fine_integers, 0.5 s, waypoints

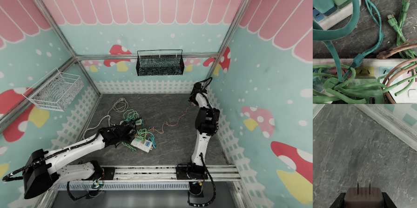R 542 -448 93, 40 -34 -85, -76 -64 -11, 40. L 217 114 85, 38 -17 -91, -41 -91 0, 40. Camera -58 -76 795, 63 0 -77, -1 -100 0
54206,-44823,9322,26114,-12620,8009,4050,21704,11400,8515,29203,-6320,6356,4047

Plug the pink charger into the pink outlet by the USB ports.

54197,-44839,9304,26107,-12642,8015,0,21760,11104,8292,29172,-6267,6186,0
